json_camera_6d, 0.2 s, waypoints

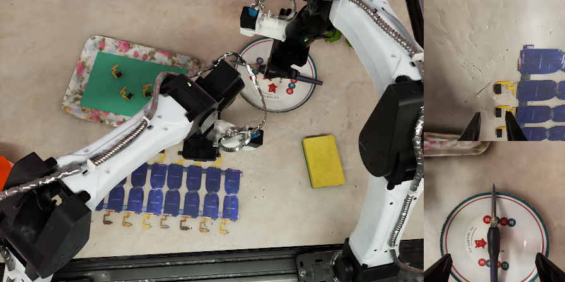R 133 -185 735, -34 19 92, 26 -92 29, 92. L -6 12 729, 15 31 94, -10 95 -30, 31. Camera 750, 2 -27 -96
{"right": {"position": [0.133, -0.185, 0.735], "rotation": [-0.903, -0.335, -0.268, 0.257, -0.923, 0.288], "gripper": 0.092}, "left": {"position": [-0.006, 0.012, 0.729], "rotation": [0.983, 0.053, -0.176, -0.105, 0.949, -0.299], "gripper": 0.031}}

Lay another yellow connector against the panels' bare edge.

{"right": {"position": [0.133, -0.185, 0.735], "rotation": [-0.903, -0.334, -0.269, 0.256, -0.923, 0.287], "gripper": 0.092}, "left": {"position": [-0.040, -0.014, 0.721], "rotation": [0.973, 0.144, -0.179, -0.189, 0.945, -0.268], "gripper": 0.032}}
